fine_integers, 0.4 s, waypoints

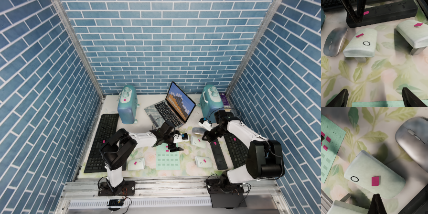R 260 -229 89, 8 43 -90, 52 -79 -33, 0. L 236 -81 76, 3 -78 -62, -99 6 -12, 75. Camera -129 64 884, 64 -1 -77, -2 -100 0
26034,-22916,8865,-26239,-7153,-2692,0,23615,-8109,7616,16072,-18105,8966,7451

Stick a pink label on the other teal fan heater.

22604,-19107,11264,-25364,-10170,-3261,0,19262,-1916,5917,19780,-20785,7636,0
